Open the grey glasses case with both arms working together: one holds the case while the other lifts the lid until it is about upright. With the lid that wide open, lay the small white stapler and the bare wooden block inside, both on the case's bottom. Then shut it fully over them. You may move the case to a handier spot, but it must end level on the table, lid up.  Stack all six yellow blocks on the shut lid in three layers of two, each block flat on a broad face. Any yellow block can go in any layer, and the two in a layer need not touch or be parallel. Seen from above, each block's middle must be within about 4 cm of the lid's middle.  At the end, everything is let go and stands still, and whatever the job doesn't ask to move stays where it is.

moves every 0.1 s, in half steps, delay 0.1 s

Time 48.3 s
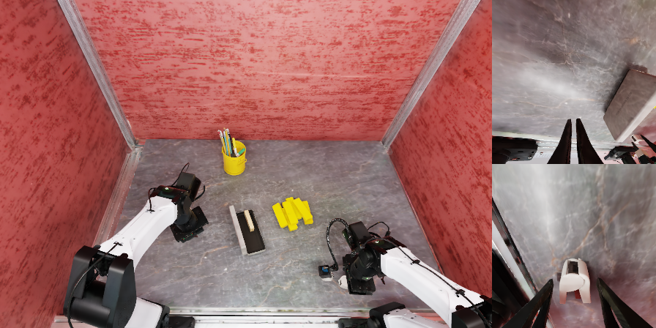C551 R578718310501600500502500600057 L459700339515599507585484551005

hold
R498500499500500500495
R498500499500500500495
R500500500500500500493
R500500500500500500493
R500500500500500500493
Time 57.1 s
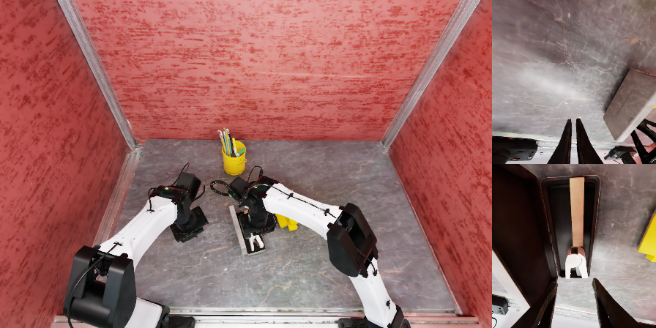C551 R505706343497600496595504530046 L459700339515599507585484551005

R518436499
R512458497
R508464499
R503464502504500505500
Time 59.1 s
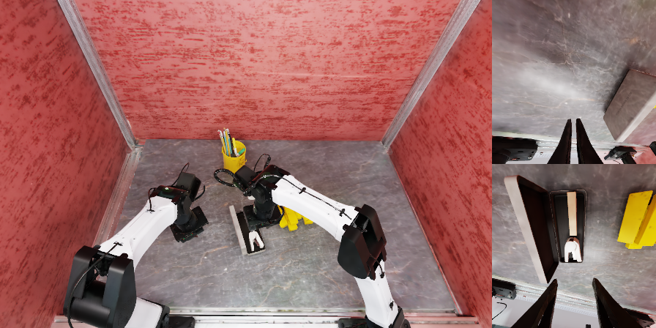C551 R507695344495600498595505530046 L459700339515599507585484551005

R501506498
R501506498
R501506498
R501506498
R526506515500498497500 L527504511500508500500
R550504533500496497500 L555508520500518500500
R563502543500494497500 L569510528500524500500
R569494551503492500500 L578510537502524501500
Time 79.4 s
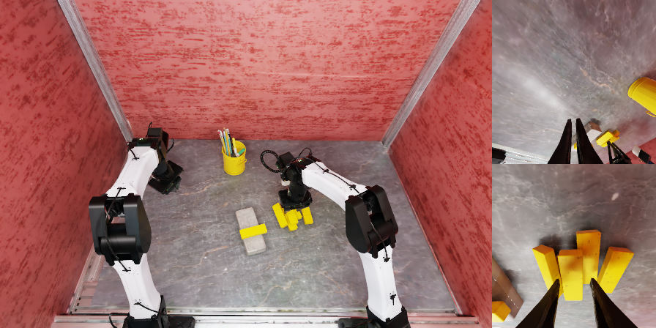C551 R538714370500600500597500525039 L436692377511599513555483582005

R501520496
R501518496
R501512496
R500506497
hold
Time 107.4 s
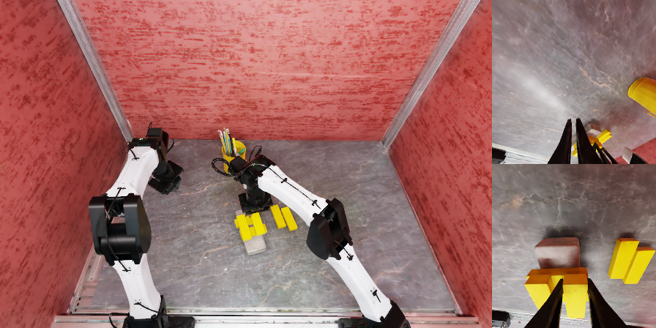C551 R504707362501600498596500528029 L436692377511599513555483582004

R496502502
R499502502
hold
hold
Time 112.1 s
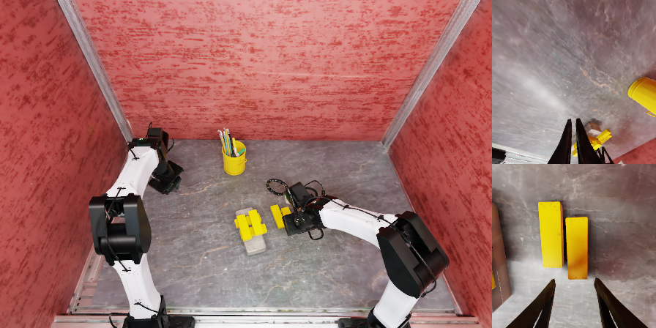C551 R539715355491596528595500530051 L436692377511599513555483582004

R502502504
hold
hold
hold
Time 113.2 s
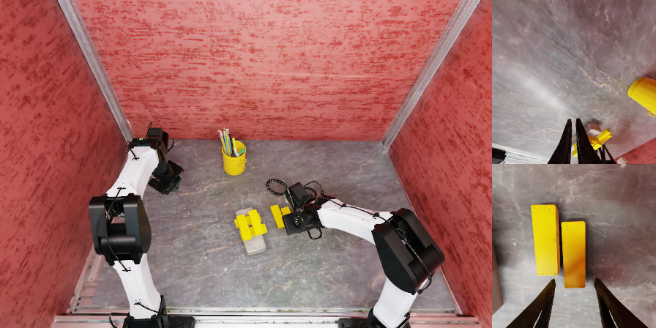C551 R539718357492595529595499530051 L436692377511599513555483582004

R501520496
R501516496
R501510496
R500506497
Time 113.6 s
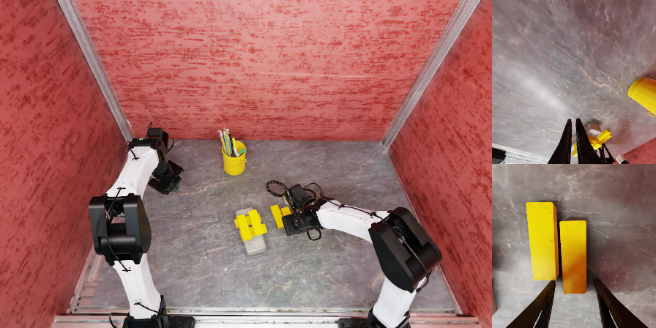C551 R539719357492595529595499530051 L436692377511599513555483582004

R501506496
R501506496
R501506496
R501506496
R501506496
R500504497
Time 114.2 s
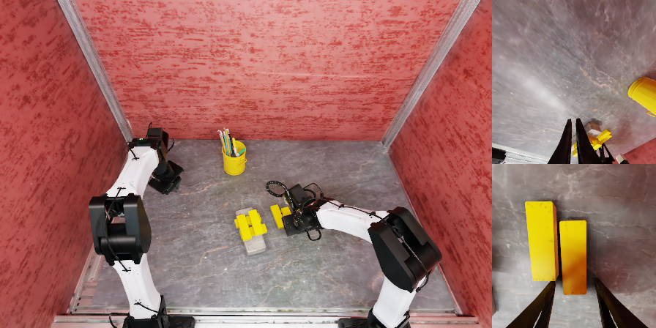C551 R539720357492595529595499530051 L436692377511599513555483582004

hold
hold
hold
hold
R500498500499502502471
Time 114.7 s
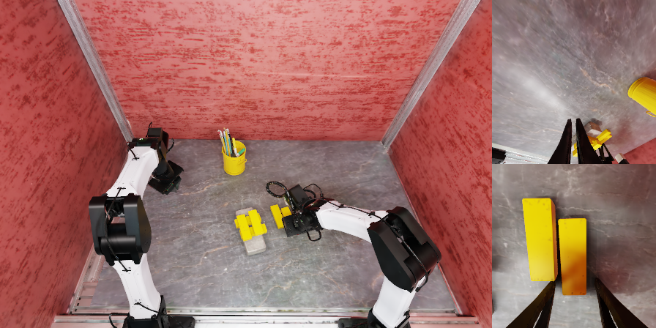C551 R539720357492596528595499530051 L436692377511599513555483582004

R500500500499502502471
R500500500499502502483
R500500500499500502493
R500500500499500502493
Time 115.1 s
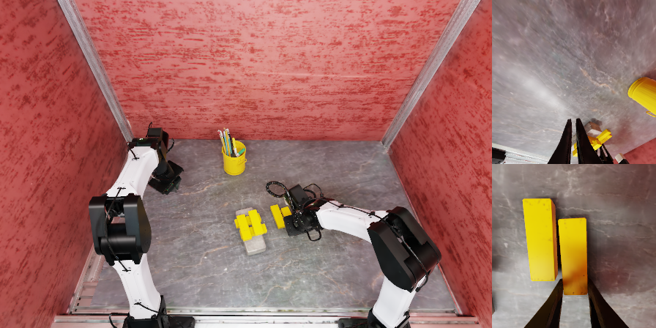C551 R539720357492596528595499530029 L436692377511599513555483582004

R500500500500500500494
R498462499500500500504
R498424499500498500490
R490400497500488500490
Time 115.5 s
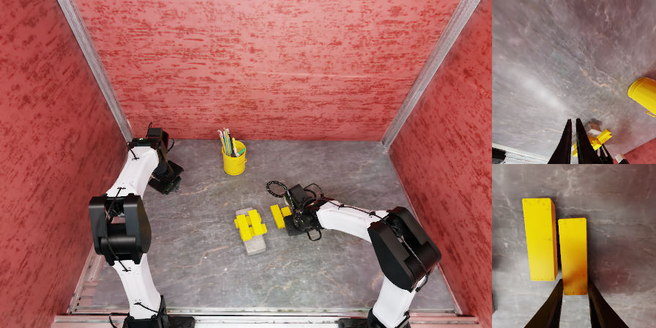C551 R540719356493596526595499530029 L436692377511599513555483582004

R480384500505476504504
R474396495505462504500
R474418488502454501500
R471442482500446500500
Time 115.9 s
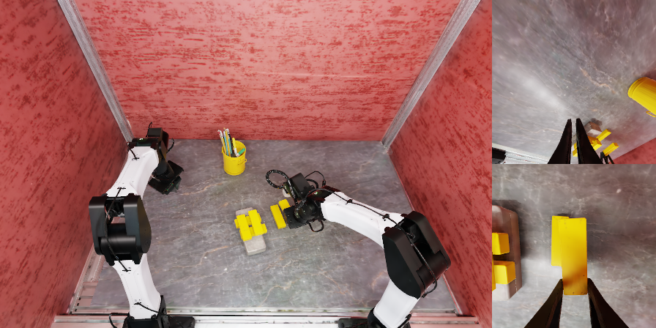C551 R537706357488596526591500541029 L436692377511599513555483582004

R466450482502442501500
R463456482503440502500
R458458483503438502500
R455462486505438504500
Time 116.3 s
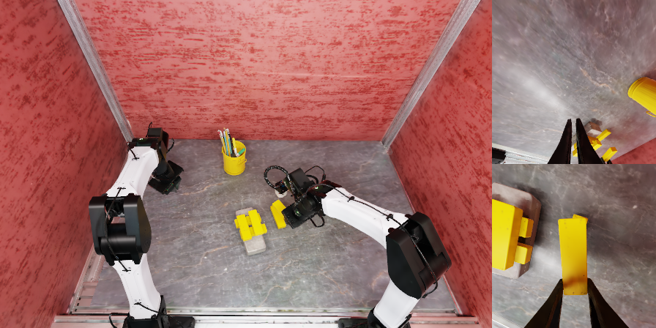C551 R534703356483596522580500560029 L436692377511599513555483582004

R453468486503438502500
R455478483502438501500
R456486481500438500500
R457490480499438502490
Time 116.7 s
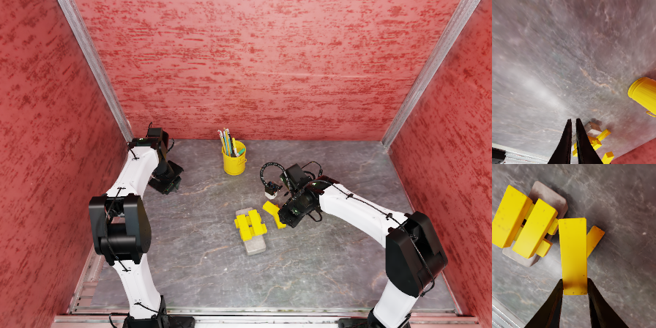C551 R528700355477596517558500582029 L436692377511599513555483582004

R457488480500438503504
R456488481500438503500
R457486480500438503500
R456486479500438503490
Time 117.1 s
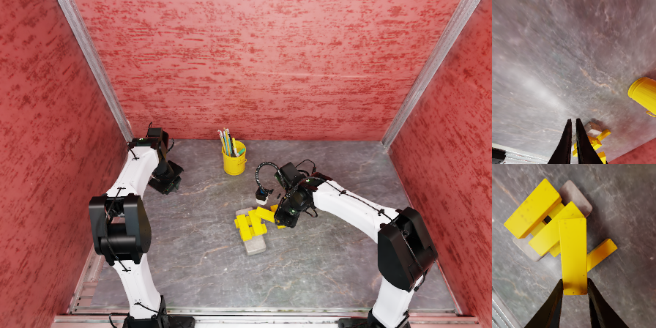C551 R523700354474596510537500593029 L436692377511599513555483582004

R457488477499438504504
R458488475498438503500
R458488475498438503500
R460490474498438503500
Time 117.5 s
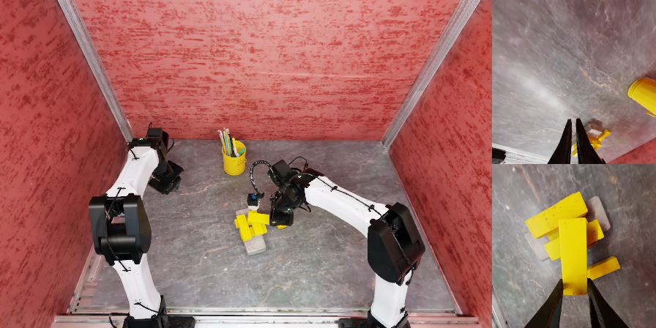C551 R517700353472596502507500600029 L436692377511599513555483582004

R462490471496438502500
R469494471496446502500
R474496472496454502500
R485502473496468502500
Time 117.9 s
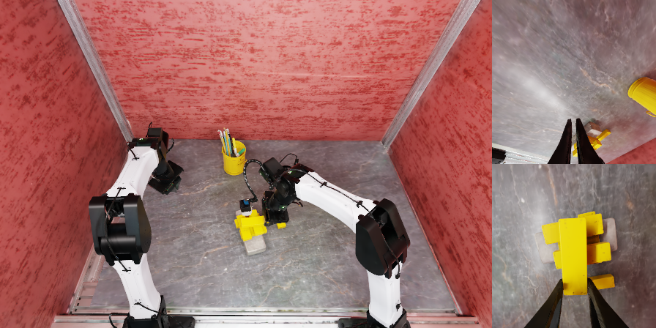C551 R512700352472596496483499598029 L436692377511599513555483582004

R489506479496478502500
R491508483496486502500
R491512483495490504500
R491516483495492504500
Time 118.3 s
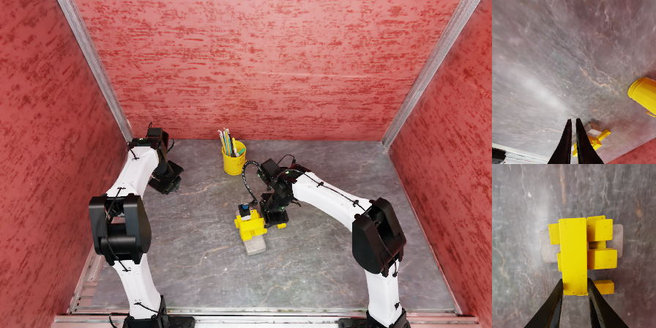C551 R512701351472596494476499597029 L436692377511599513555483582004

R492514481493494502500
R492510484494494501500
R492506484496494502500
R492502484496494502500
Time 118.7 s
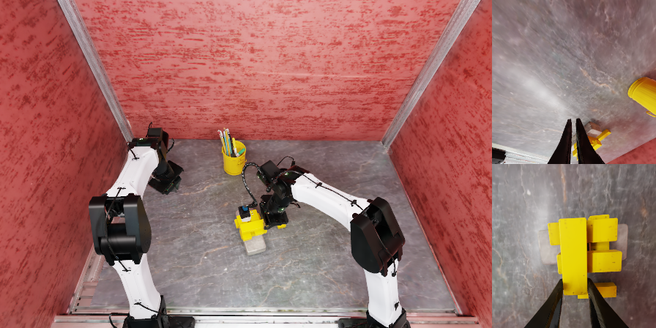C551 R512703351472596493476500597029 L436692377511599513555483582004

R492500484496494502500
R492500484496494502490
R494500485496496502504
R497500488
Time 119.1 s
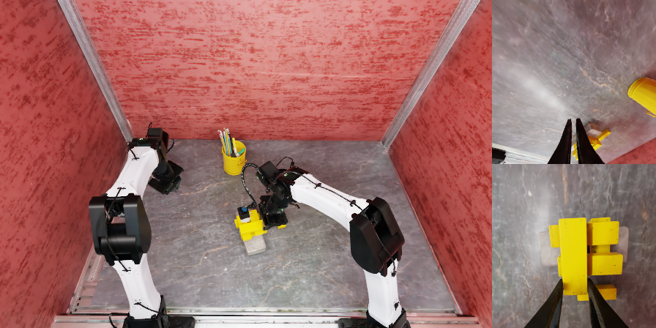C551 R511703350471596493474500597029 L436692377511599513555483582004

R500500493
R502498497
hold
hold
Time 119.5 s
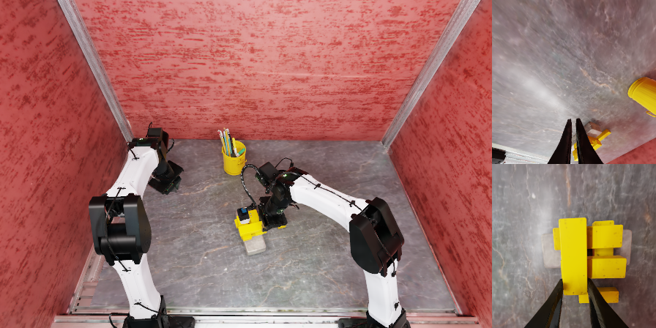C551 R511704349471595491473501596029 L436692377511599513555483582004

hold
hold
hold
hold
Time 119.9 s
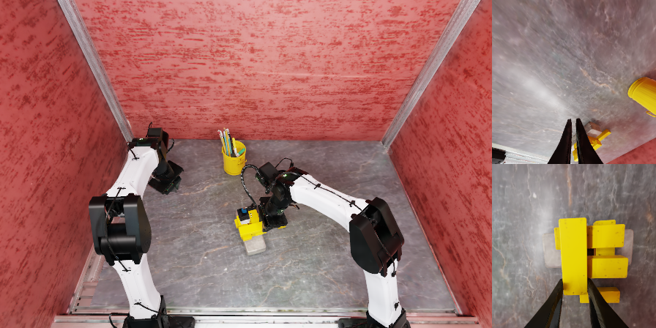C551 R511704349472595491473501596029 L436692377511599513555483582004

R499500502
R499502502
R499502502500500500514
R499502502500500500510
R499502502500500500506
hold
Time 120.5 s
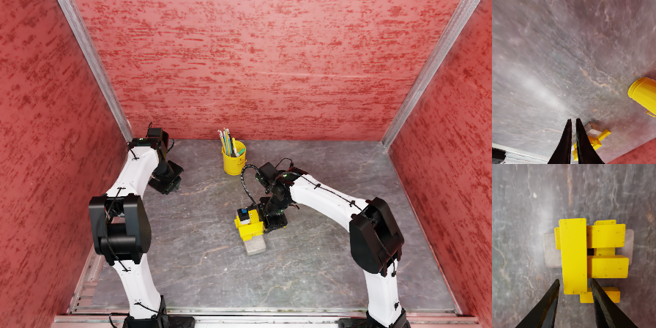C551 R511704349472595491473501596039 L436692377511599513555483582004

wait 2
R500474503
R500448503500502500500
R504438508500514497513
R509444512498524496513
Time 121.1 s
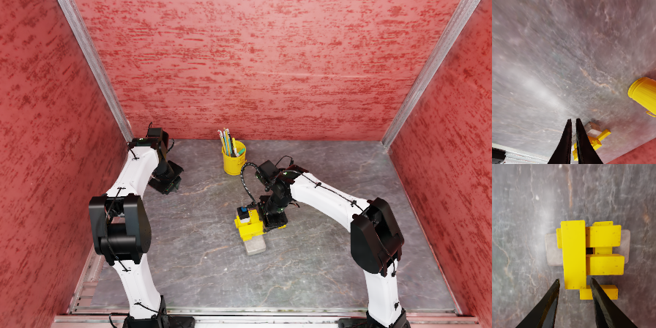C551 R510699350471595491474501596044 L436692377511599513555483582004

R519464512495538491508
R527472518494550488500
R527480524495556486500
R529482528498560486500
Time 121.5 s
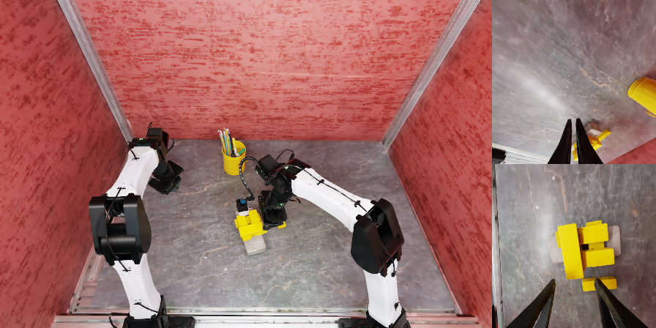C551 R511696350473596491487505599051 L436692377511599513555483582004

R530484533498562486500
R530486533500562487500
R529486538500562487500
R530490536501564486500
